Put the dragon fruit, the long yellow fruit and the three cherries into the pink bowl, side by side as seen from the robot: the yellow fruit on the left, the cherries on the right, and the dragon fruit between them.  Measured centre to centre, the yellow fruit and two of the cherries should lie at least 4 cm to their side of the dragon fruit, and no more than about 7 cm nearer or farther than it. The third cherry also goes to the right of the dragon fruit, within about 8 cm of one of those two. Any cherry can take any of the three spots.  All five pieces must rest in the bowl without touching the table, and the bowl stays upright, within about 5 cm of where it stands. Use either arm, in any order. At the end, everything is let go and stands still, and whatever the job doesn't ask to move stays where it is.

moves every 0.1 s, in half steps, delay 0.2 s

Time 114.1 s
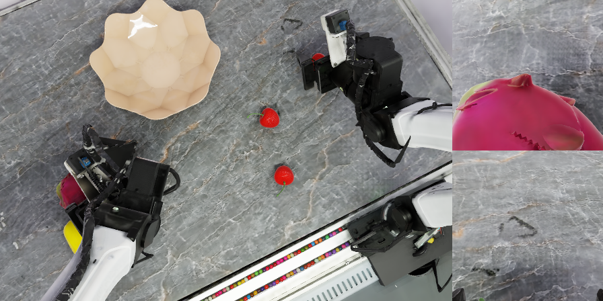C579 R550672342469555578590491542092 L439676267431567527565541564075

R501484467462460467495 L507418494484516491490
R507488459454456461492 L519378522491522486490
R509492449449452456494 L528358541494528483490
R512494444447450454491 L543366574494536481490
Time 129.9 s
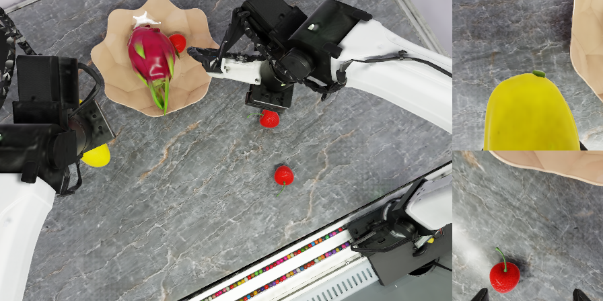C579 R520658312479597512518492598059 L447649296483593533590501543051

R534506476496520499500 L535522648508522498490
R520502487498512500500 L526550607504518499490
R512500491500506500500 L520572569498514498490
R509500494 L514580534494510499490
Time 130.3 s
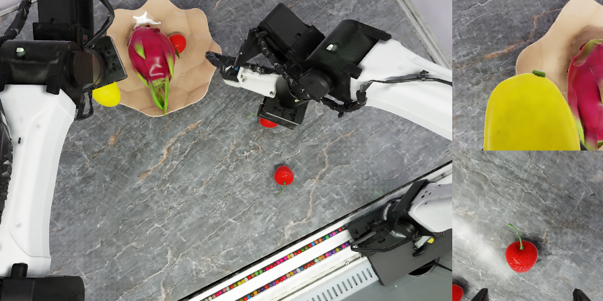C579 R525660307482598511530495595059 L450651322486591539594499535051

R509500496 L513570530498508498490
R507498496 L510550526502506498490
R507498496 L510540525502506498490
R505498497 L510538516501506496490
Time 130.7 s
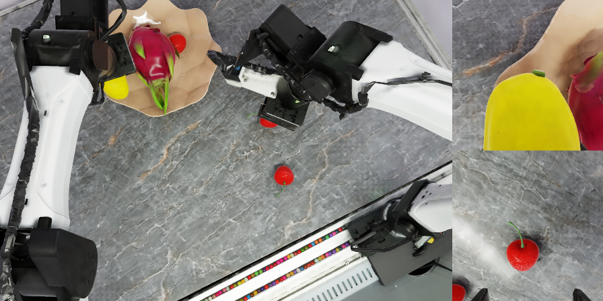C579 R526660307482598511532495595059 L450661327486592536595501532051

R503500497 L509536512499506496490
L508524510
L510522508
L510522506
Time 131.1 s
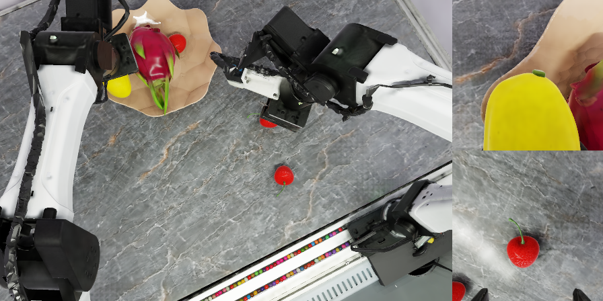C579 R527659306482598511532495594059 L451665330487592537595501531051

L509520504
L509518504
L510516506
L507516505
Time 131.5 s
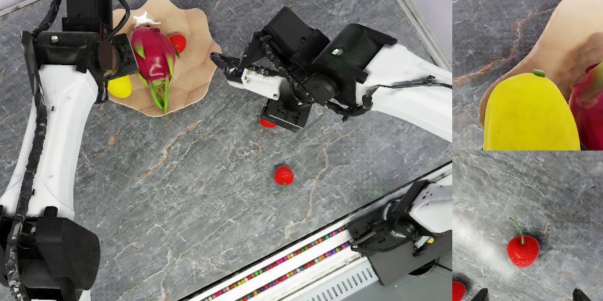C579 R527659306482598512532495595059 L451666330487592536595501531051

L504514501
L502506502
hold
hold
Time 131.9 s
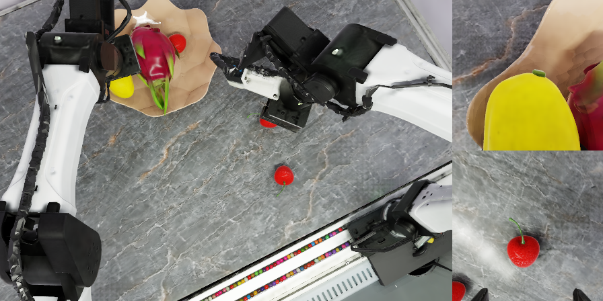C579 R527659306482598511532495595059 L452668330489593536596500530051

hold
hold
R491510506503500503500 L500500498500498500514
R483520514506500509500 L500500498500498500513
R486544509506500507500 L500500498500498500512
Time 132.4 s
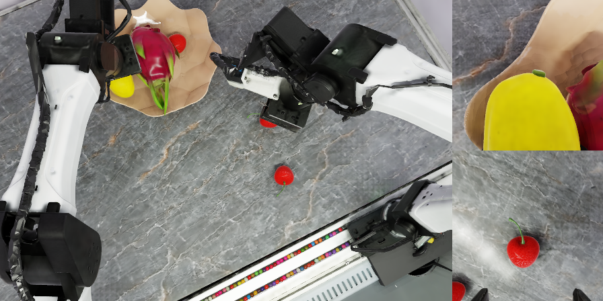C579 R527659306482598512532495595059 L452668330489593536596500529051

R489562507503498505500
R492574502 L500486490496498501500
R490578502500498500500 L500472480494500501500
R489570505 L500438490503498503500
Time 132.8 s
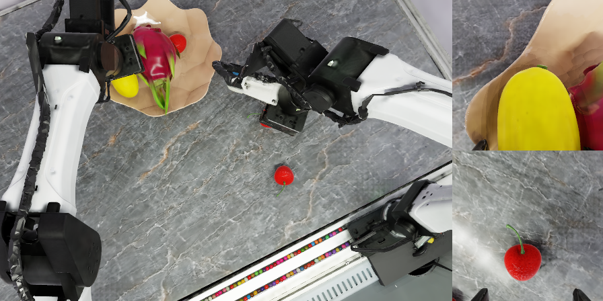C579 R526666306480597513532494594059 L452668331489592537596500529063

R487558507498498500500 L502402500513498503500
R490544508 L502372473521498503500
R491536506498500500500 L505352441526500505500
R497530503 L500368387517500504513
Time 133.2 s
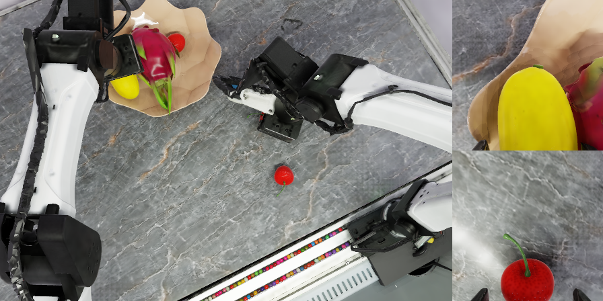C579 R526677306481597512532494595059 L452666329489593536596500529063

R498526500 L493394368513500503513
R500522500 L488436361506498501514
R500518500 L484466364500498502508
R500514500 L484474383500498500510
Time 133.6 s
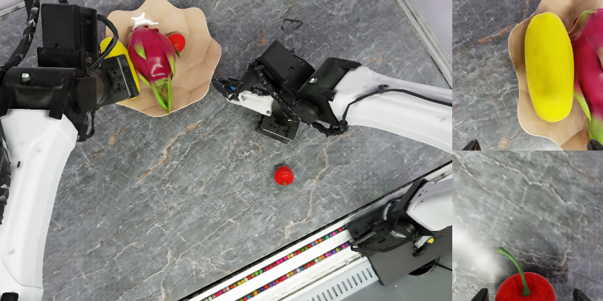C579 R526680306481597513532494595059 L452651310489592539596499529077

R502514498 L483472397502498500506
R502514498495500497500 L482468418504498501507
R502512498 L484472430504500499505
R502506498 L488478447504500499505
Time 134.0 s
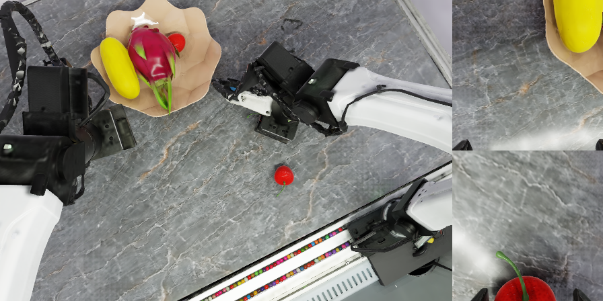C579 R526680306481597513532494595059 L451650290489593535596500529088

L491482459
L494484475
L497484484
L496486491
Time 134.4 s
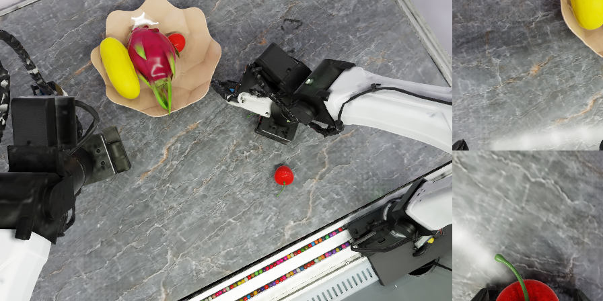C579 R526682306482598511532495595059 L449648282489593536595500530093

L496488491
L496486491
L496486491
L496486493
L498492492
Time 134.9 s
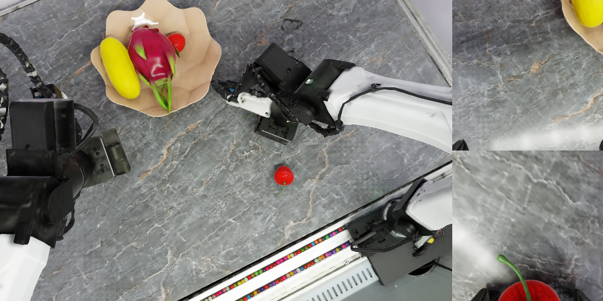C579 R526682306481598511531495595059 L449648281489593536596500529093

L499500494
L501504496
L500504498
hold
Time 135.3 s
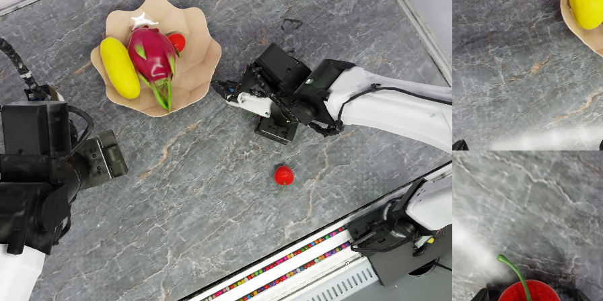C579 R526682306481598511531495595059 L449646281489592537596499529093

hold
R498498502
R498498502
R498498502
R497498503
R497498503
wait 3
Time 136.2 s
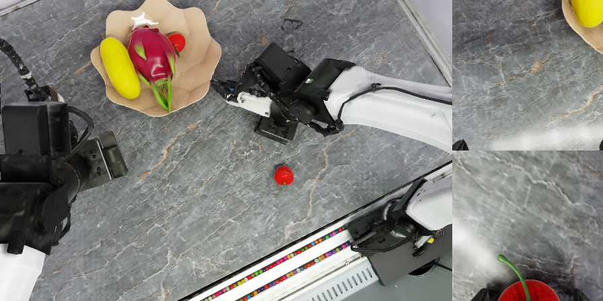C579 R526682306481598511531495595059 L449646280489592537596499529093

hold
R502500500500500498460
R502500500500500498460
R502500500500500500460
R502502500500500500464
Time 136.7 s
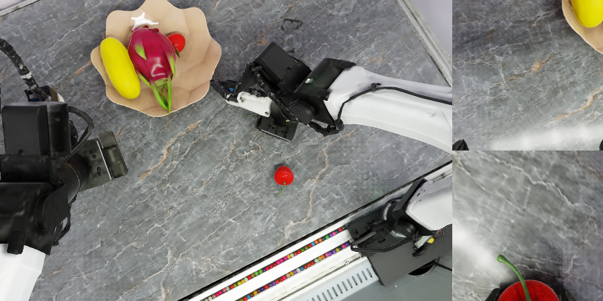C579 R526681306481598511531495595039 L449646280489592537596499529093

R502502500500500500465
R502502498500500500465
R508490492497498497490
R515480486494498493490
R514452489494498493490
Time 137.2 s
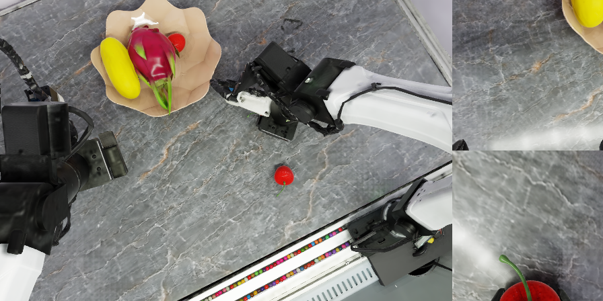C579 R526681306482598511531495595035 L449646280489592537596499529093

R505424493
R486386509503496505490
R475366518508494510490
R449370538511492512490
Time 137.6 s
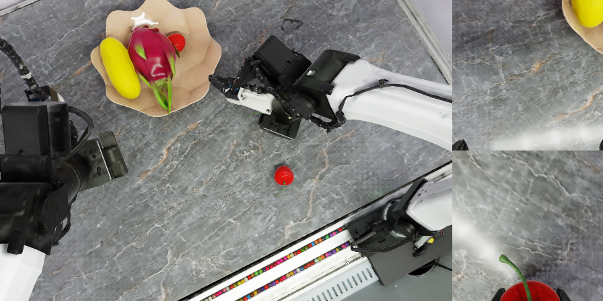C579 R526675305484598509531497595035 L449646280489592537596499529093

R429382551511490514490
R408424568509490512490
R396468574504490507490
R389508580503490505490
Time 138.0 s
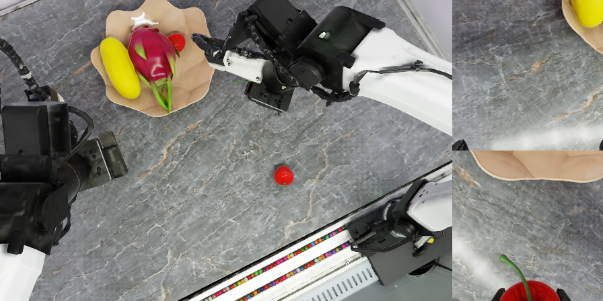C579 R515653315473595517530491595035 L449646280489592537596499529093

R384522585506492509490
R397540572508492510490
R410552563508492510490
R432564544508494508490
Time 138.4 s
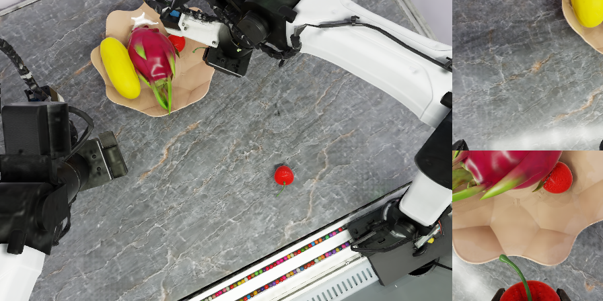C579 R498653328470594518528490596035 L449646280489592537596499529093

R444568533506494507490
R456558522506494507490
R461550517505496505490
R468540511505496505490
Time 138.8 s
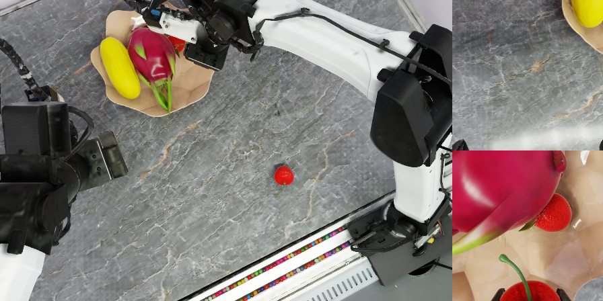C579 R490665335470593518527490596035 L449646280489592537596499529093

R471534508503496505490
R475524506503496505490
R479522505503496503490
R482516502
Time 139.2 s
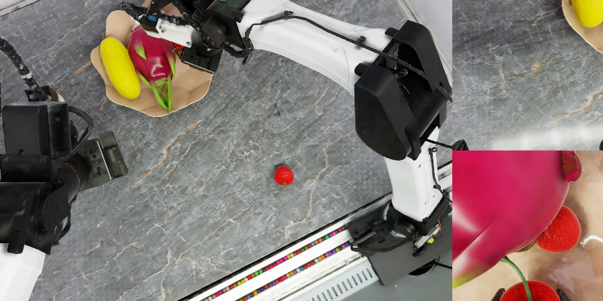C579 R488671336469593518526490596035 L449646280489592537596500529093

R484512500
R484508500503496503490
R484506500503496503490
R484506500503496503490
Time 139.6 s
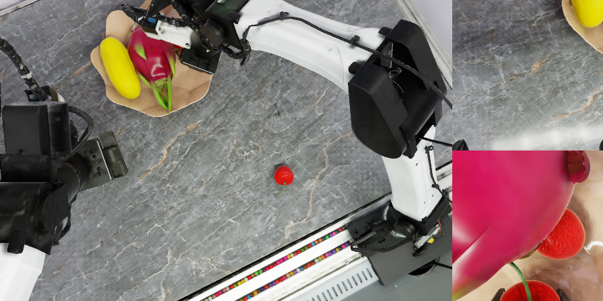C579 R487673336469593518526490596035 L449646280489592537596500529093

R484506500503496503490
R486506501
R492504500
R496500501
hold
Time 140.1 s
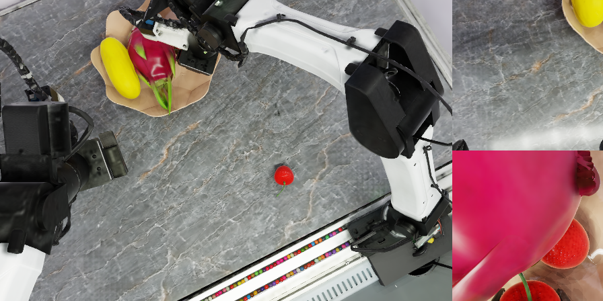C579 R486673336468593519525489596035 L449646280489592537596500529093

hold
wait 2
R502500500500500500514
R502500500500500500512
R502500500500500500510
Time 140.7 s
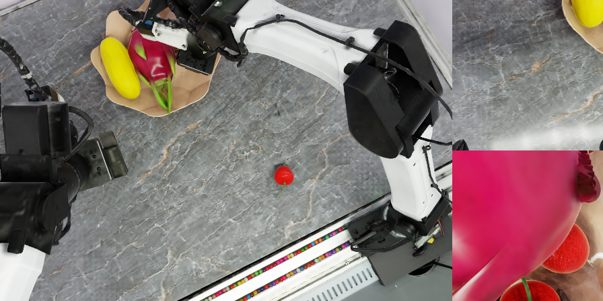C579 R485673337467593519525489596035 L449646280489592537596500529093

hold
hold
hold
R508488492497500497500
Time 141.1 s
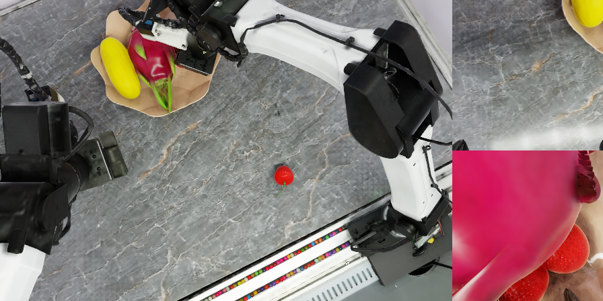C579 R485673337467593519525489596046 L449646280489592537596500529093

R517476486495500495500
R518450482495500497500
R516420480497500503500
R516376480503498512500
R516338480509498521500
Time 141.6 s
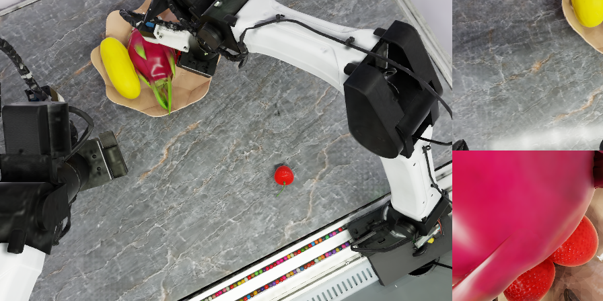C579 R487674335470594516524491597046 L449646280489592537596500529093

R541348452510488518500
R567380424508480508500
R595450391501472494506
R602496377498466484506
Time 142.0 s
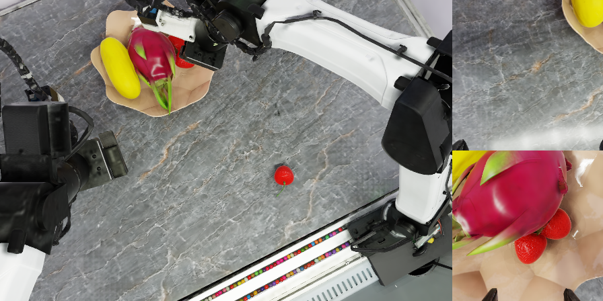C579 R488657332463591519523489597046 L449646280489592537596500529093

R604520368495462479506
R602522371497462478500
R597514376500462482505
R598510380500462484500
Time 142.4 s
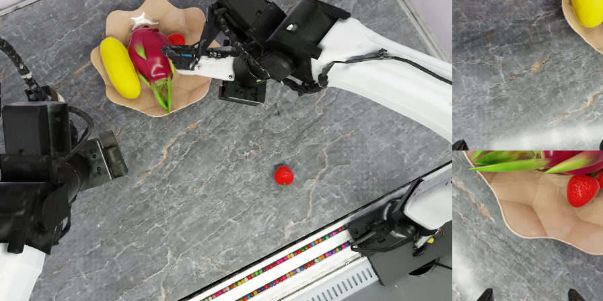C579 R506654312466593512505489599053 L449646280489592537596500529093

R593510391500464484505
R588514400500468484500
R579514415500472484500
R573516424500476484500
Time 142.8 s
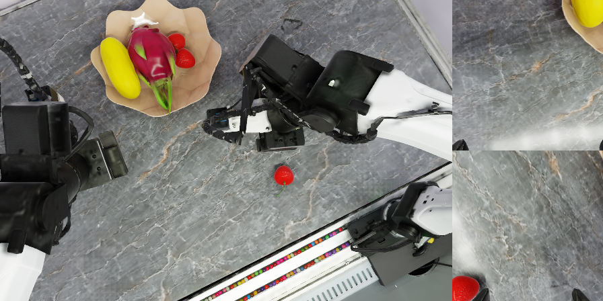C579 R520657293470595505485490598059 L449646280489592537596500529093

R563512441501482485500
R555512451501486485500
R546508465501492487500
R539506475502494489500
